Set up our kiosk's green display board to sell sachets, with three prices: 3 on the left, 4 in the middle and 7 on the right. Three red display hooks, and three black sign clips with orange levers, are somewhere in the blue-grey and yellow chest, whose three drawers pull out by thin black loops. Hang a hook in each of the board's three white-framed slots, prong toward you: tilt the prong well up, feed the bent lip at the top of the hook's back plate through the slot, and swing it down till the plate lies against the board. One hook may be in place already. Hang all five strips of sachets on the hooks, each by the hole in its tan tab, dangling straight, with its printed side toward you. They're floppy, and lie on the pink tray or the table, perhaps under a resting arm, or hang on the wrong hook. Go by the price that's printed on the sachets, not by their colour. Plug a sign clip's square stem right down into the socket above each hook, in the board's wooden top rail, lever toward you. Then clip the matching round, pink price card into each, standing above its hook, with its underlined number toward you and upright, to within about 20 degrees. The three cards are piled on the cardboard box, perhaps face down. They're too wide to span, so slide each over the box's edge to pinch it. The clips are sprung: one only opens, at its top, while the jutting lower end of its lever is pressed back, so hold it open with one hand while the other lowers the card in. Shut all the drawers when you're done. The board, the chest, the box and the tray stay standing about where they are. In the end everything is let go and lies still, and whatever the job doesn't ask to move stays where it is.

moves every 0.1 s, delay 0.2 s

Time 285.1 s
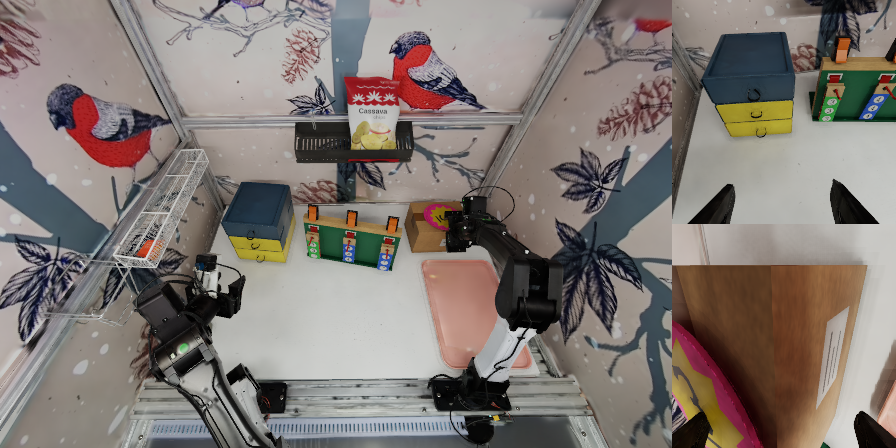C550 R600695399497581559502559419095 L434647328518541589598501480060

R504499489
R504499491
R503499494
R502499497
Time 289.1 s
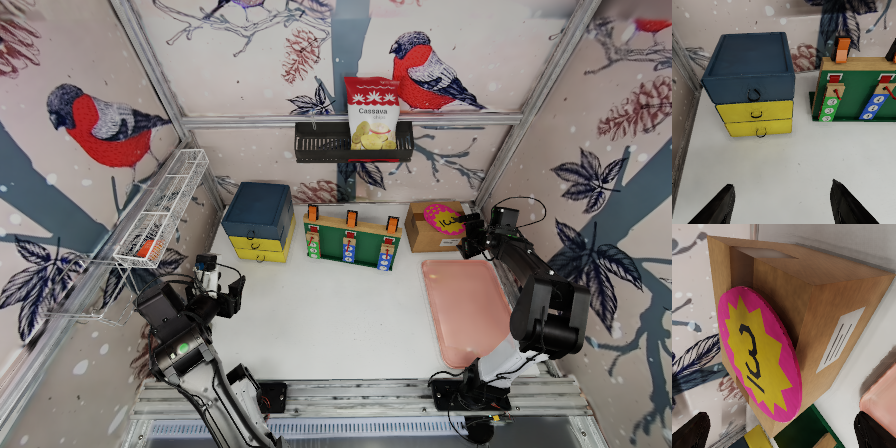C550 R603685391473563573519578440095 L434647328518541589598501480060

R499490502533469508500
R501495504529476510495
R501497504526482511495
R498494504521489512491
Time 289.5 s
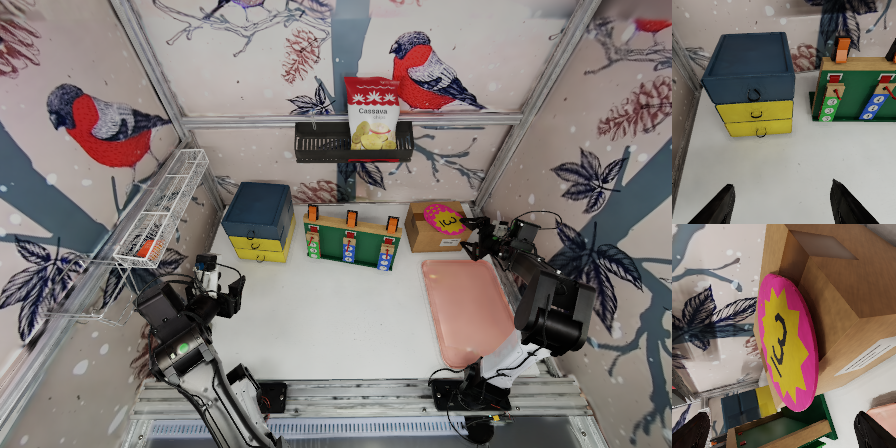C550 R606682391450538578524593471094 L434647328518541589598501480060

R497493504517494513493
R494491503515496513491
R493491503514497512495
R493498502512498512490
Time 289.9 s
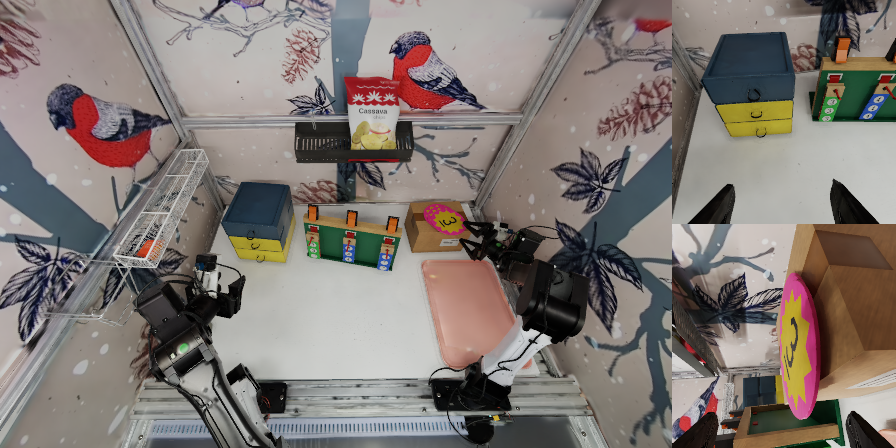C550 R607682392440516579515598491083 L434647328518541589598501480060

R494503502510499511492
R490513506503499508469
R486521509498498506473
R487517508497498504486
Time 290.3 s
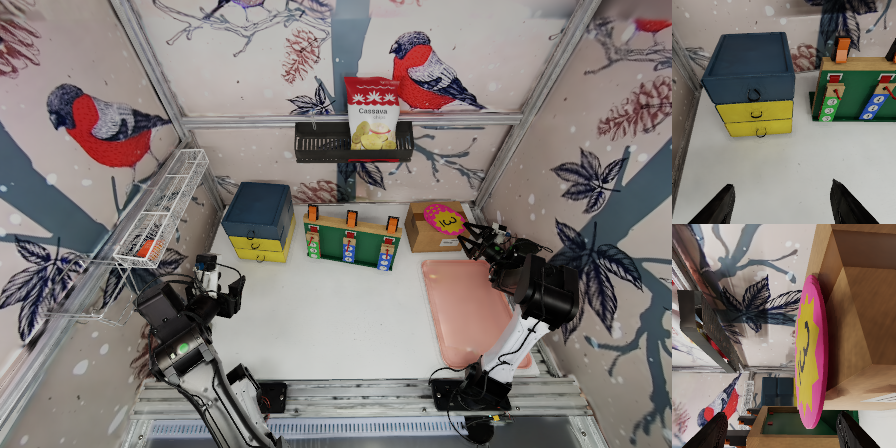C550 R607683393439501580503600501060 L434647328518541589598501480060

R492514507497499503500
R499511506498501502500
R500508505
R500508505
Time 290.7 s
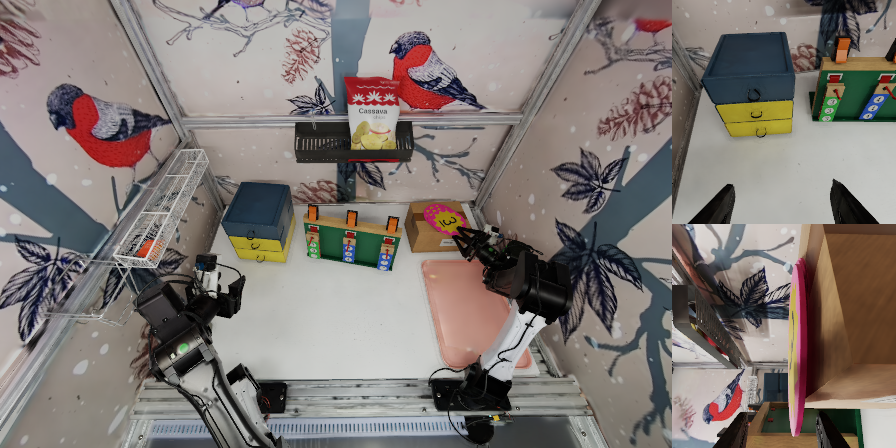C550 R603685393437501578501600500046 L434647328518541589598501480060

R500508505
R500508505
R500505504
R500501502
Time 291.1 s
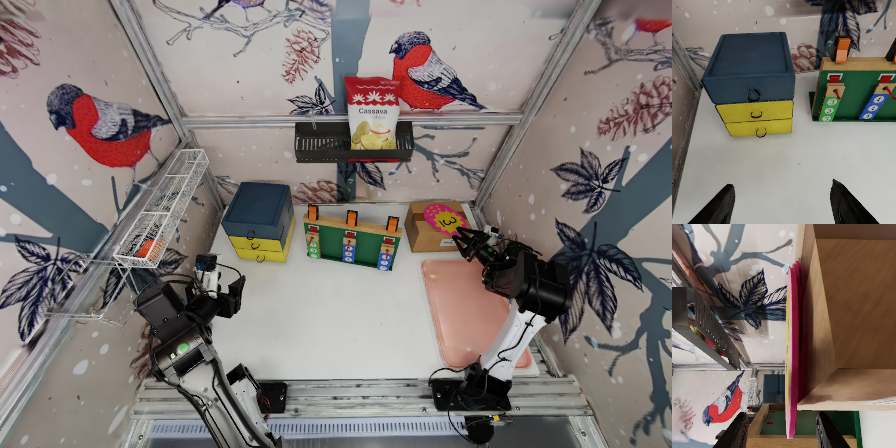C550 R603687394438501578501600500046 L434647328518541589598501480060

hold
hold
hold
hold
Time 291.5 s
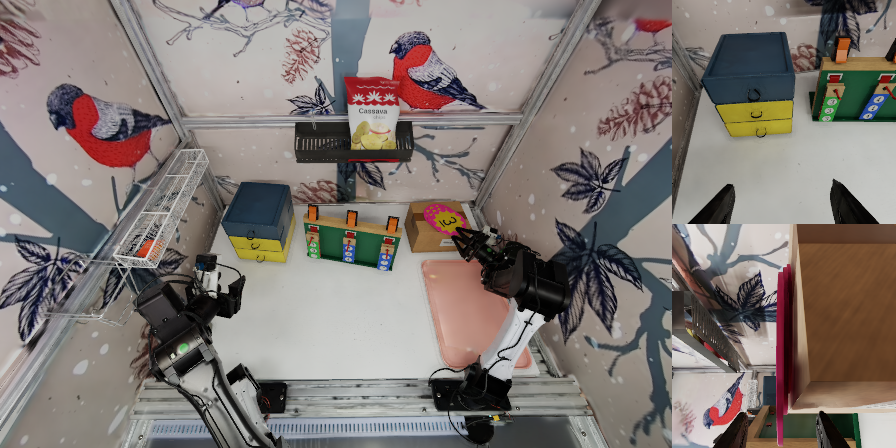C550 R603688395438501579500600499046 L434647328518541589598501480060

R500499500500500500460
R499499500500499500460
R499499500500499500473
hold
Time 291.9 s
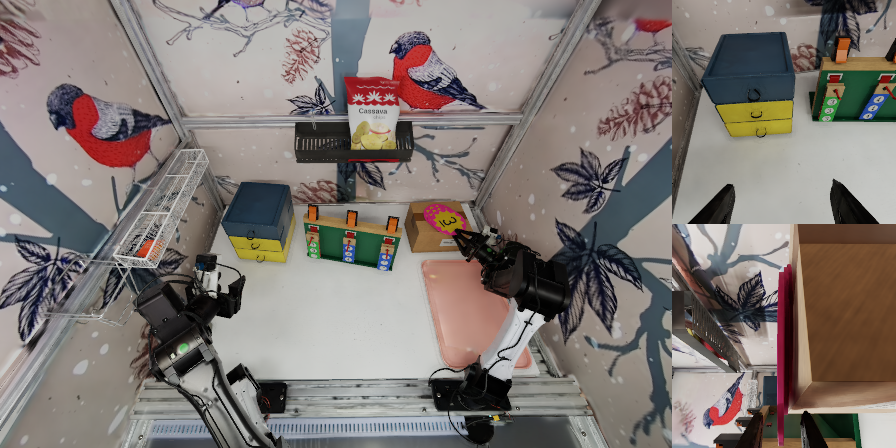C550 R603688395438501579500600499003 L434647328518541589598501480060

hold
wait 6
R501491497497500501499 L490492516506489500494
R501482494494500502499 L480483532512478500494
R491464494499499498499 L490483543515479499490
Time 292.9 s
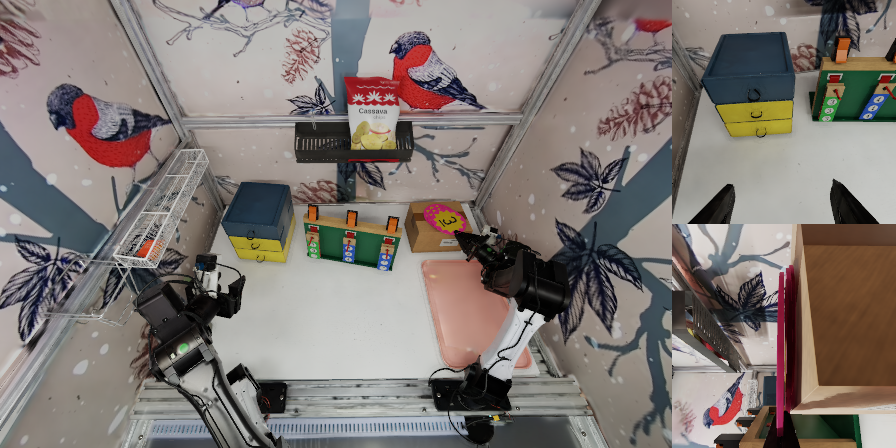C550 R603687395438501579500600499002 L434647328517541589598501481059

R482449493506498493499 L496483546517480498494
R464443496514494486499 L510484552519484496488
R450445498519492483499 L521485558521488494490
R443448500520491481499 L532493565519492493484
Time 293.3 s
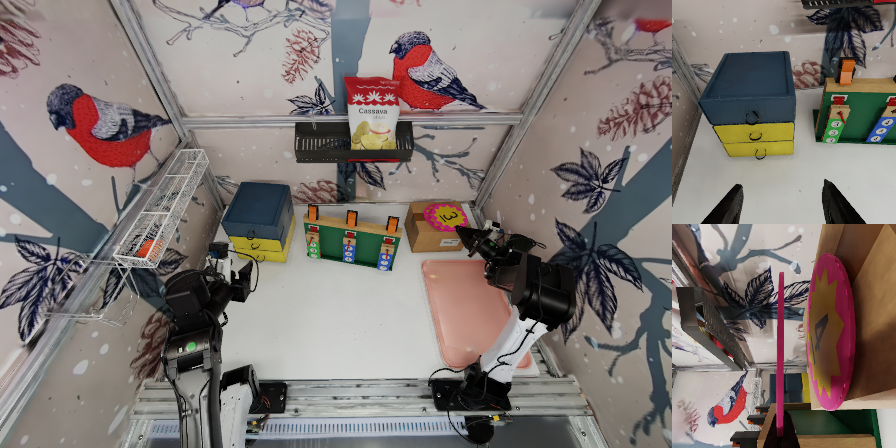C550 R600677394436502577502600500002 L439646339514533593599502485047

R443449502522492480499 L539496567518494493489
R443451502524492479499 L542501567516495494484
R441455502527492477499 L545504564514497494489
R437466501527490477499 L542511559511497495485
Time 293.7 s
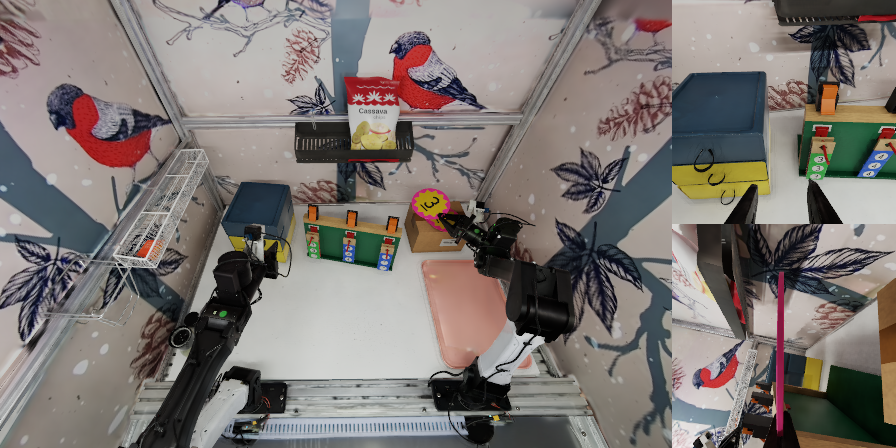C550 R579662394425499567517596521002 L456652358518526595598500482028

R433474501527489476499 L540511553509498496491
R432479501526489476499 L533510543506499498492
R432482501525488476499 L527508534503500499500
R433486501524488476499 L514497520503499498500
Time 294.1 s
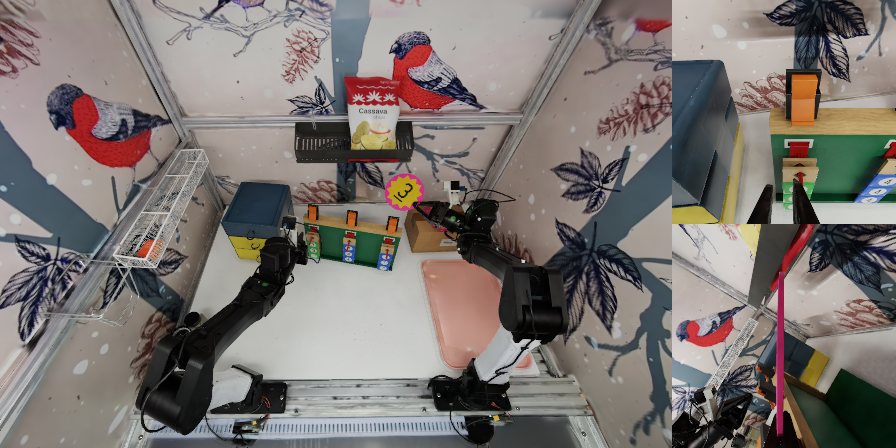C550 R556650394415499553530582549002 L472666376520528594598500479010

R433493502522488475499 L505491511504498498500
R433502504521488475499 L500487506505497498500
R433507504521487475499 L499488504504497498500
R434516504522487475499 L499489504504497498500
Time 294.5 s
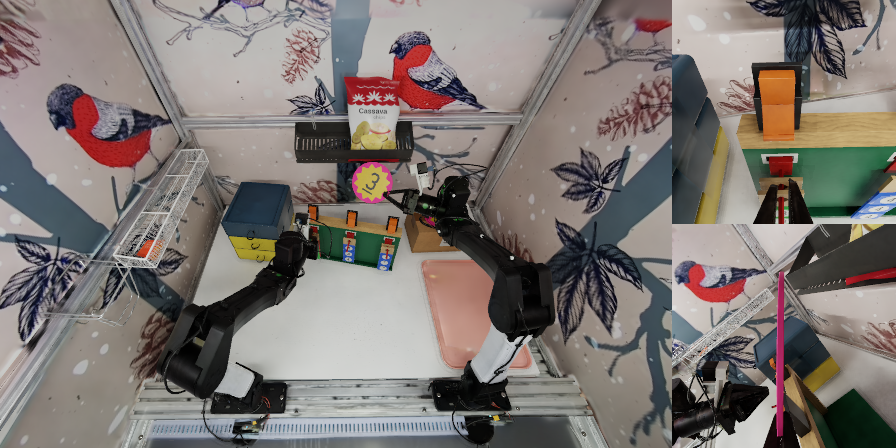C550 R531639393407504538533556576002 L477670382522529593597501477006

R434523504522487476499 L499490504504498498500
R441528503518489479499 L499492503503498498500
R448529503515490482499 L499495502
R459517504512493488499 L500498502
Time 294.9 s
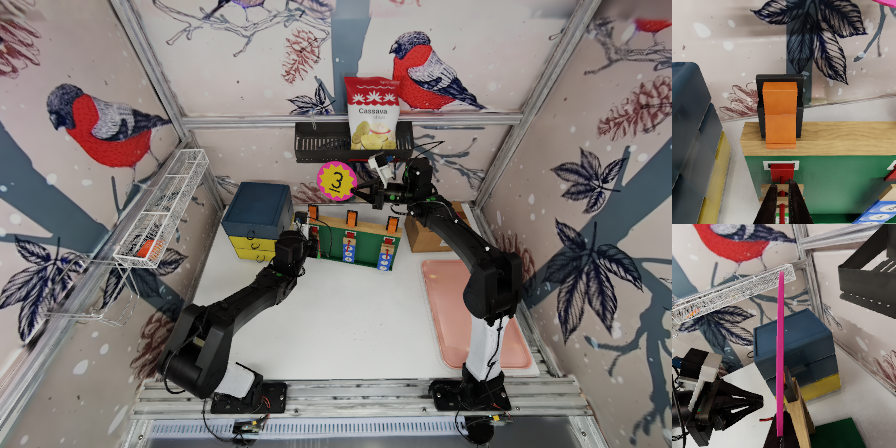C550 R506637393404515524528527592002 L477668383521527594598500478006

R466503507511495494499
R481500506507498497499
R493503504503500498499 L500503499
R501509503499501497499 L500502499
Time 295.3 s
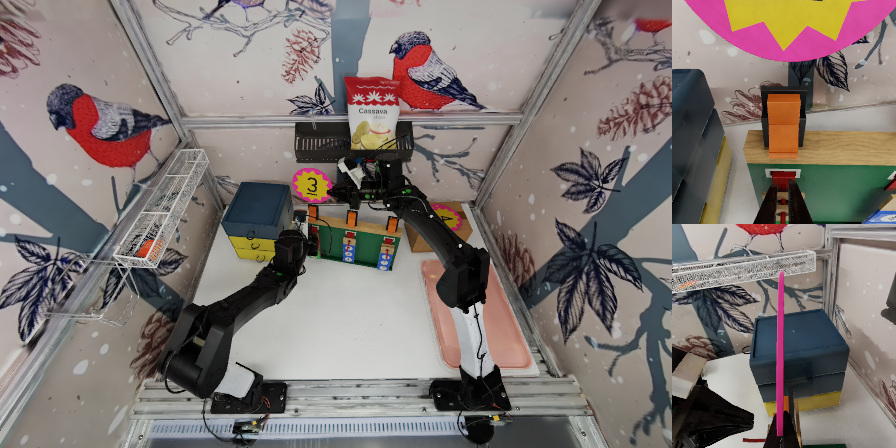C550 R491638394404520518520510597002 L477667383520525595598499480006

R503509504499501497499
R502508504
R502508505
R502508505
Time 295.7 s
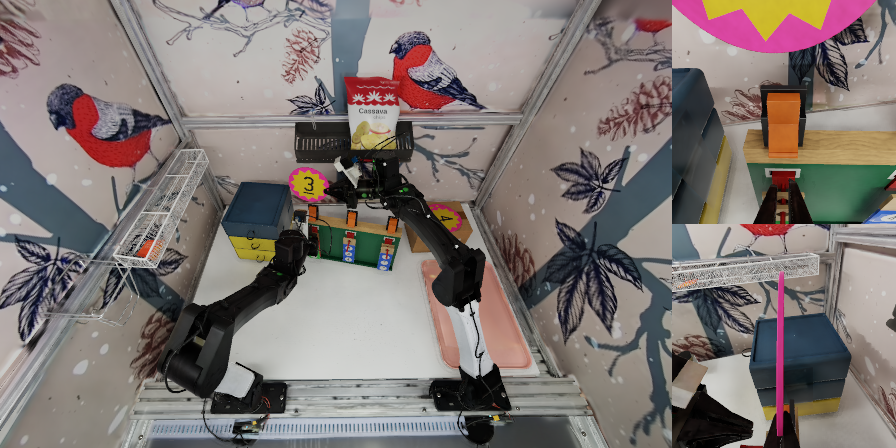C550 R489638394404520517519508598002 L477667383520525595598499480006

R502507504
R502503503
hold
R501497500
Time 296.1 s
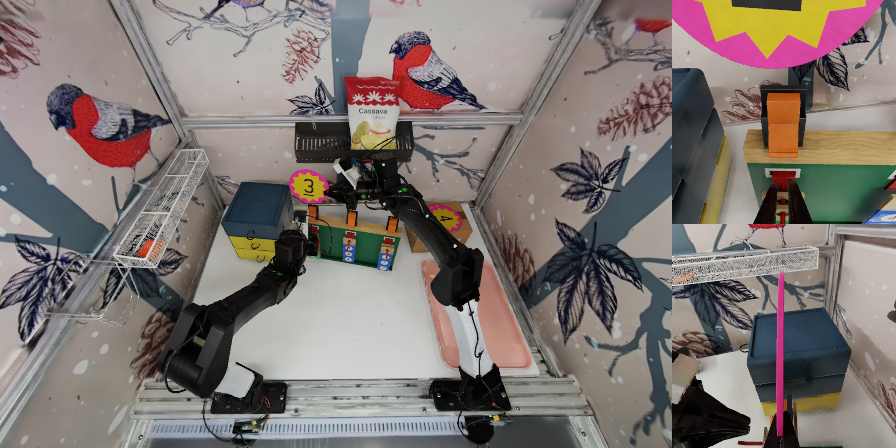C550 R489640395404523517520509598002 L477667383520525595598499480006

R500498500
R500498500
hold
hold
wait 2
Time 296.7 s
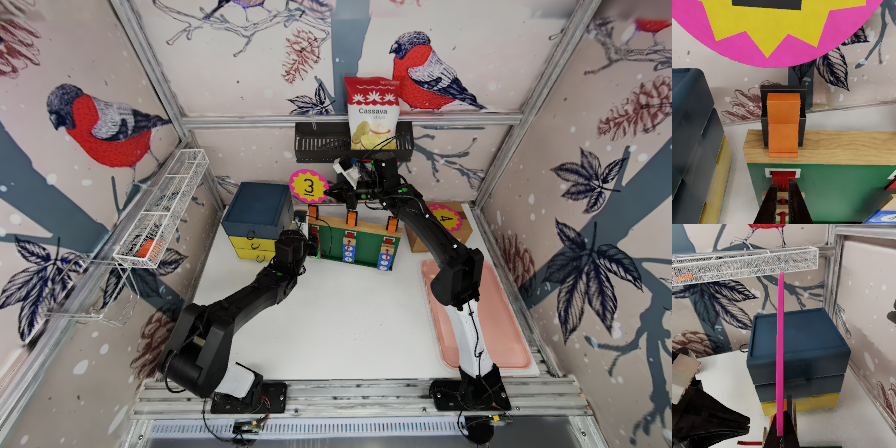C550 R489640395404522518520509598002 L477667383520525595598499480006

hold
R502500500500501501499 L500502507
R504501501 L501502514
R505501501 L501502519
R506495499 L502498517
R506491497502500503499 L500494515
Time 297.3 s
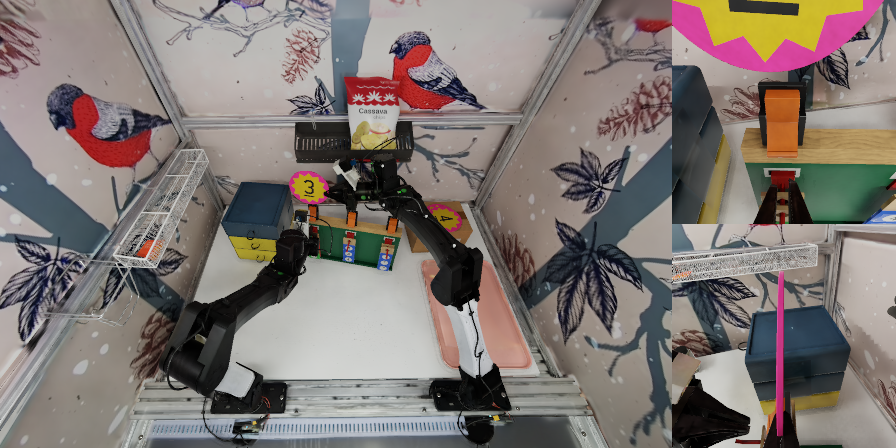C550 R489642395404523518520509597002 L478668385520526594598500480006

R505491495501500503499 L500492513
R506488493501500503499 L501493514
R505485491 L501495514
R504485491 L500496514
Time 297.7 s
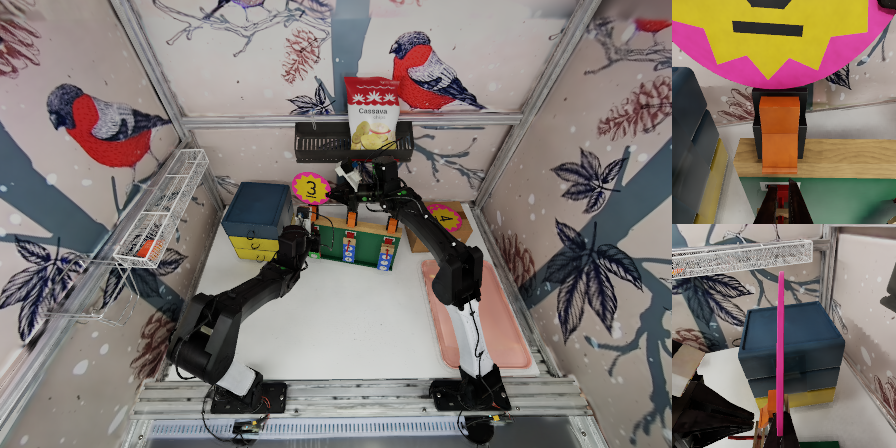C550 R491645397404522519521509597002 L479668388520526594598499479006

R504485491 L500496514
R504485491 L499495513
R503485491 L499494511
R503486492 L498493509
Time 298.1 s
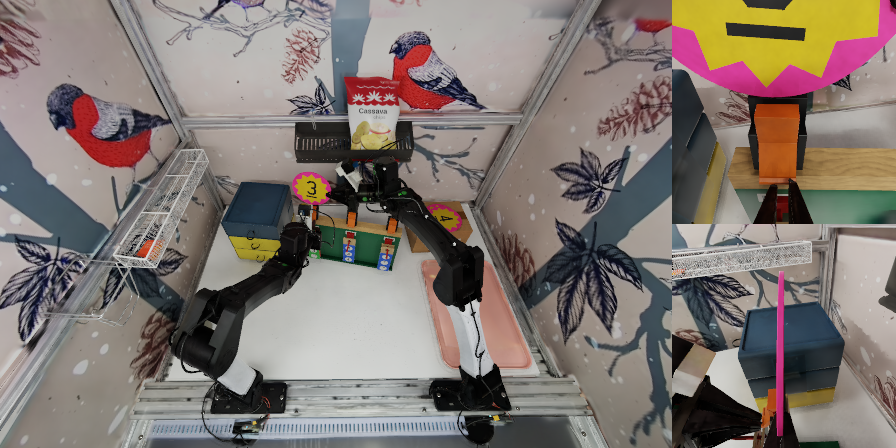C550 R491645397404522519522509597002 L479669390520527594598499479006

R502487494 L498492508
R501492495 L498492508
R500498497 L498492508
R499502499 L498492507503499500500
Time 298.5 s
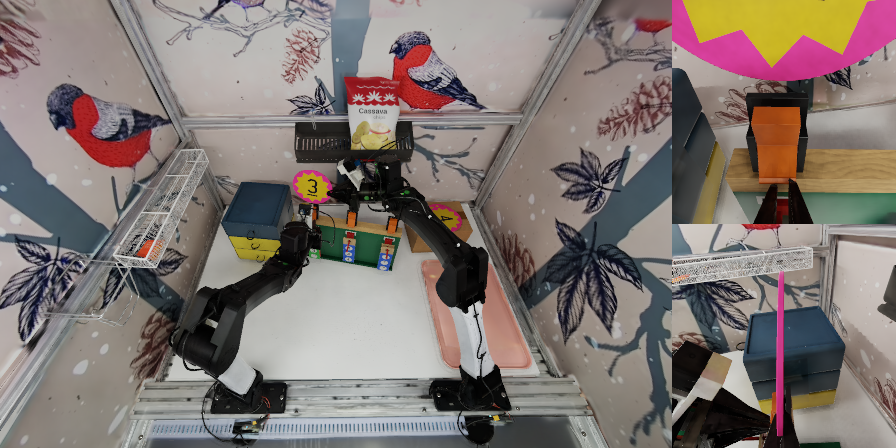C550 R492641395404521519522509597002 L479669391520528594598499479006

R499503500 L498491505503499500500
L499491504503499500500
L498491503503499500500
L499491503504499500500
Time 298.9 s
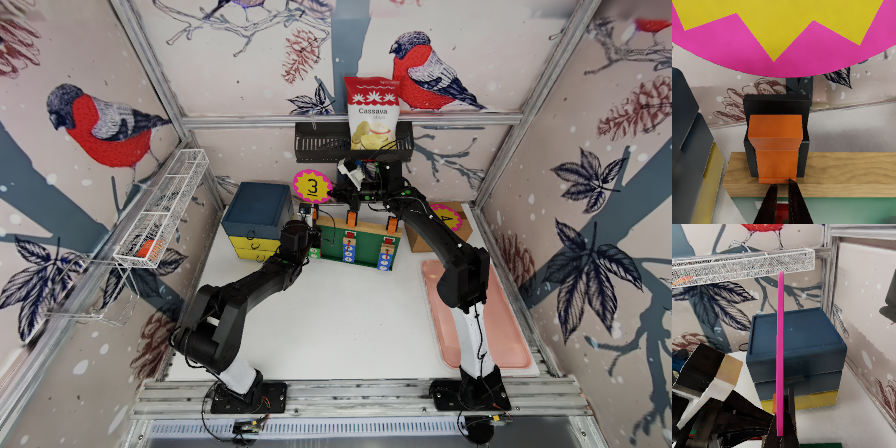C550 R492641395404521519521510597002 L480670392521528594598499478006

L499491503504499500500
L499491503504499500500
L499491503504499500500
L498491503504499499500
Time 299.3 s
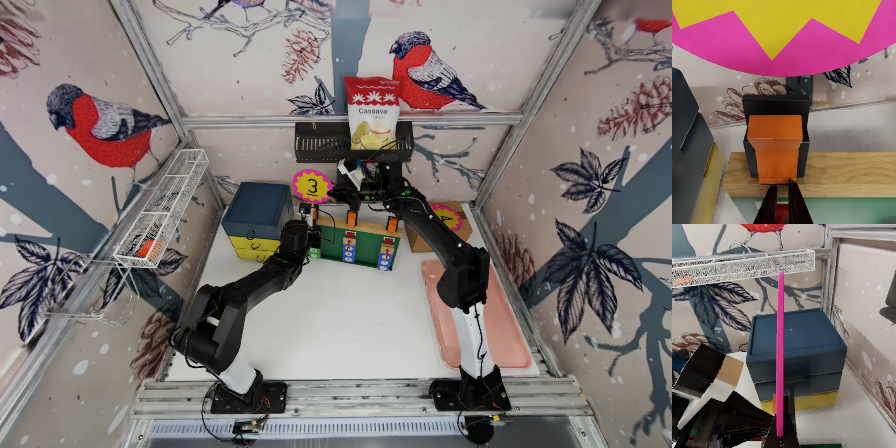C550 R492640395404520519521509597002 L480670392521529594598500478006

L498491503504499499500
L499491503504499499500
L499491503504499499500
L499491503504499499500
L499491503504499499500
L499491503504499499500
L499491503504499499500
R499504501 L499491503504499499500
R498506502 L498491503504499499500
R496508502 L499491503504499499500
R495509501 L499491503504499499500
R496508502 L499491503504499499500
R497507502 L498491503504499499500
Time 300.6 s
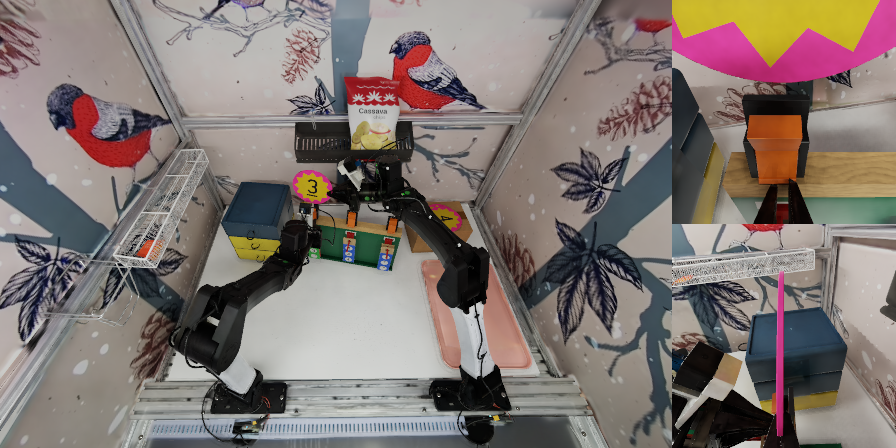C550 R492642395404520519521509597002 L480670392521529594598500478006

R497502501 L499491503504499499500
R497502501 L499491503504499499500
R497503501 L499491503504499499500
R497503501 L498491503504499499500
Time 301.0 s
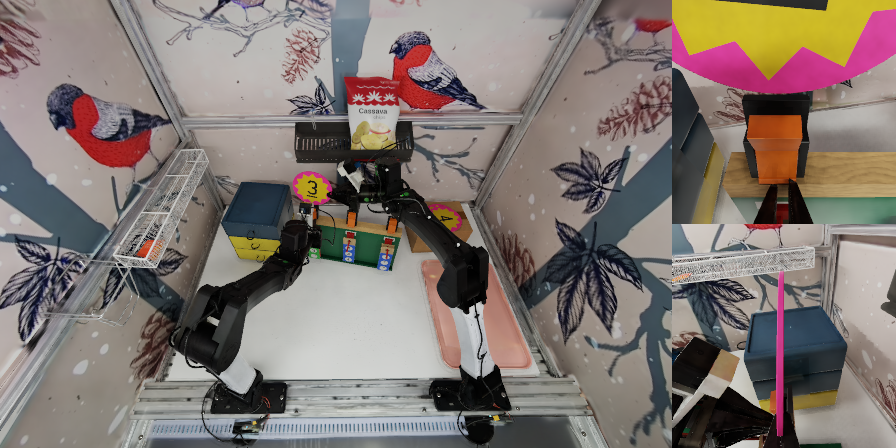C550 R492643395404520519521509597002 L480670392521529594598500478006

R497503501 L499491503504499499500
R497503501 L499491503504499499500
R498503501 L499491503504499499500
R498503501 L499491503504499499500
R499503502 L499491503504499499500
R499503502 L499491503504499499500
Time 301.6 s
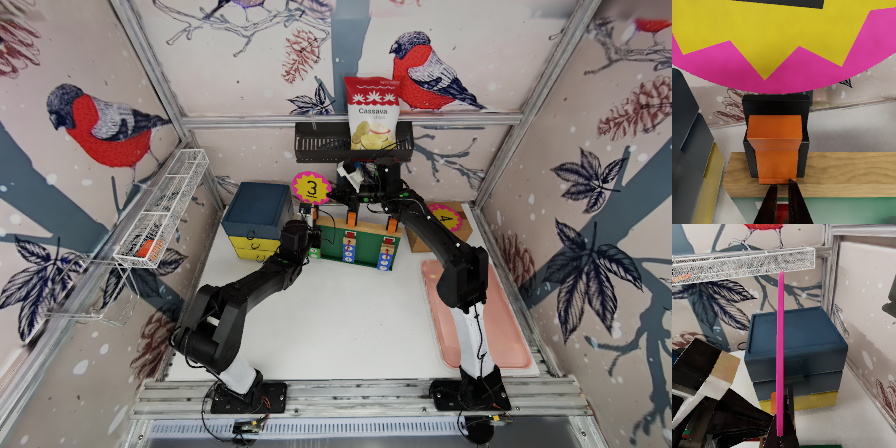C550 R491643395404520519521509597002 L480670392521529594598500478006

R499502502 L499491503504499499500
R500502501 L499491503504499499500
R500502501 L499491503504499499500
L499491503504499499500
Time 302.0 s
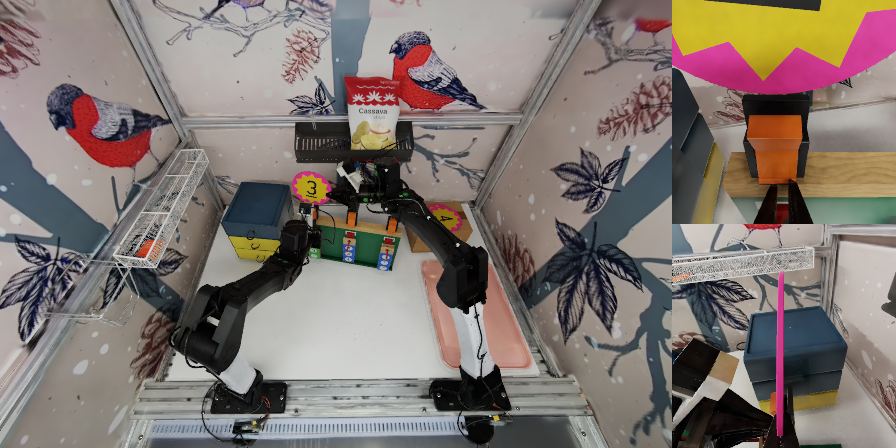C550 R491643395404520519521509597002 L480670392521529594598500478006

R500502501502499501499 L499491503504499499500
R499502501 L498491503504499499500
R499505501 L499491503504499499500
R500509500 L499491503504499499500
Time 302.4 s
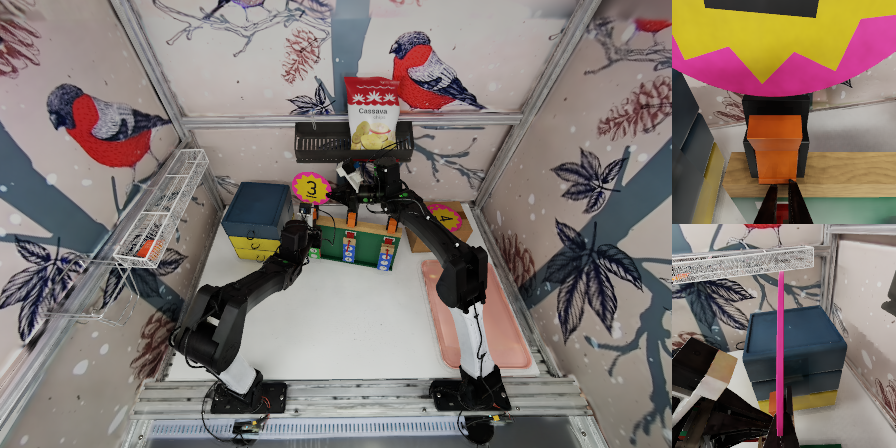C550 R491643395404520519521509597002 L480670392521529594598500478006

R500513500 L499491503504499499500
R500513499501499500499 L499491503504499499500
R501510499 L499491503504499499500
R501509498500499500499 L499491503504499499500
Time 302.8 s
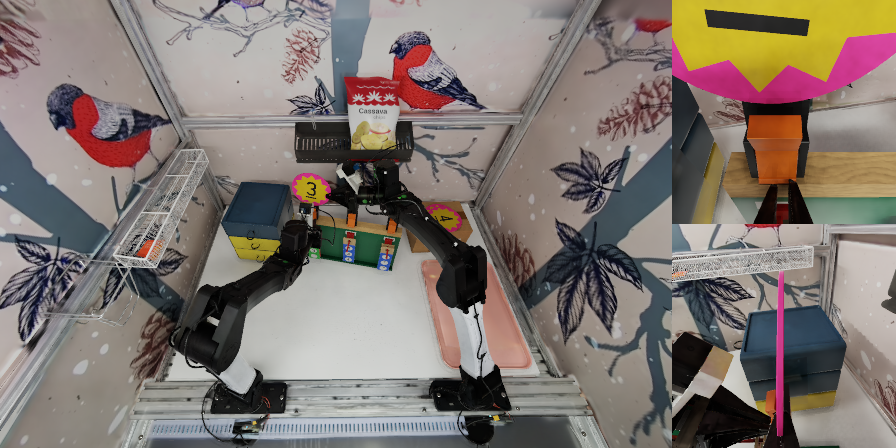C550 R491645396404520519521508597002 L480670392521529594598500478006

R502506497 L498491503504499499500
R502504497 L499491503504499499500
R502503497 L499491503504499499500
R503500497 L499491503504499499500
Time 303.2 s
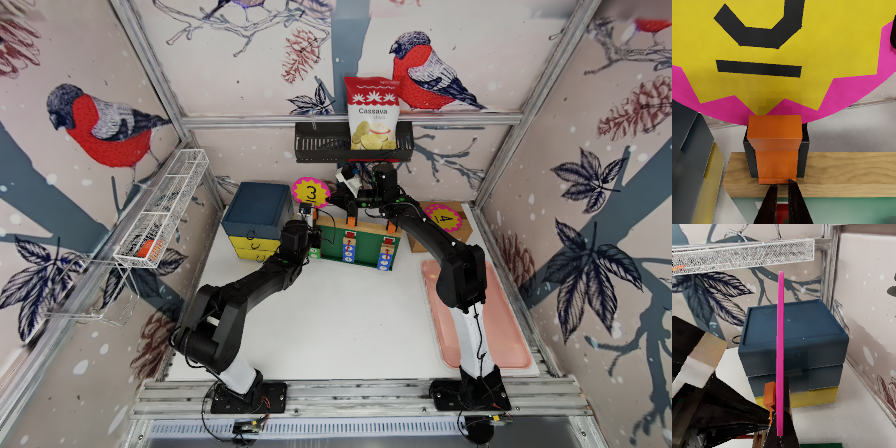C550 R490649396404520519521508597002 L480670392521529593598500478006

R503500497 L499491503504499499500
R503500497 L499491503504499499500
R504500497 L499491503504499499500
R504500497 L499491503504499499500
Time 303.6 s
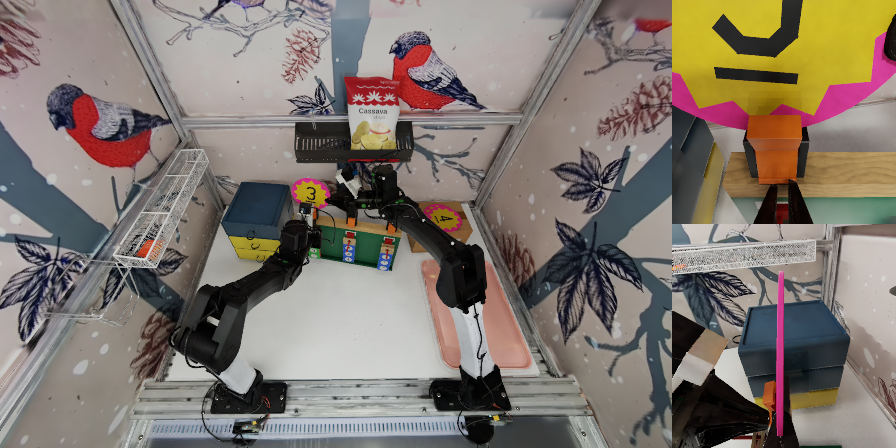C550 R490649396404519518520507598002 L480670392521529593598500478006

R503500497 L499491503504499499500
R503500498498501498499 L499491503504499499500
R503499498 L499491503504499499500
R502500499 L499491503504499499500
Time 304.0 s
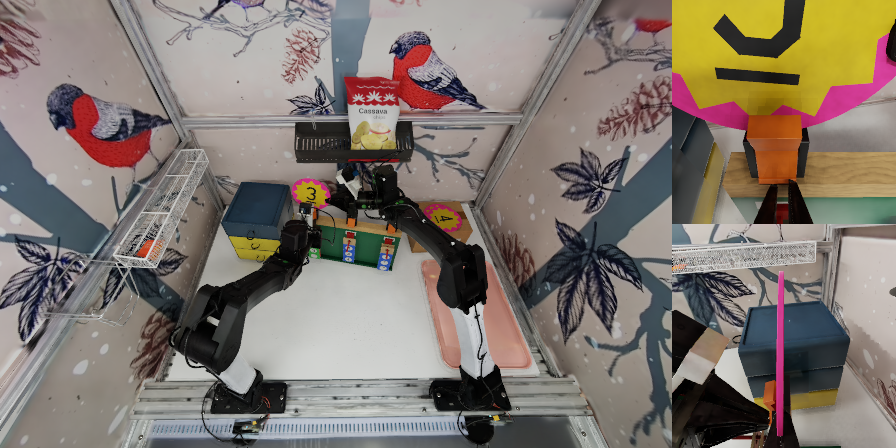C550 R490650396404518519520507598002 L480670392521529593598500478006

L499491503504499499500
L499491503504499499500
L499491503504499499500
L499491503504499499500
